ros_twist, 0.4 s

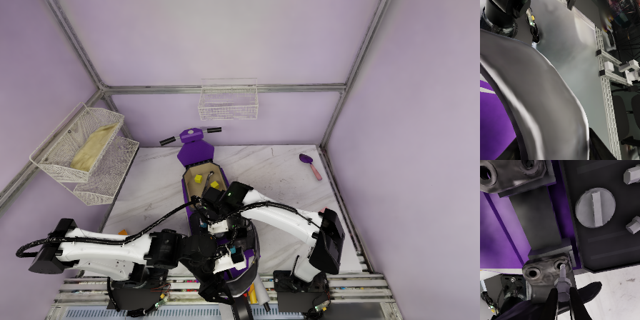R 117 -64 174, 0 0 -100, 99 13 0, 12. L -60 -55 190, -43 -70 -57, -79 0 61, 49. Camera -142 -89 869, 65 2 -76, 2 -100 -1

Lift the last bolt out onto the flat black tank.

right_twist: {linear: {x: 0.000, y: 0.004, z: 0.005}, angular: {x: 0.01, y: 0.00, z: -0.01}}
right_gripper: {position: 0.000}
left_twist: {linear: {x: 0.000, y: 0.000, z: 0.000}, angular: {x: 0.00, y: 0.00, z: 0.00}}
left_gripper: {position: 0.032}
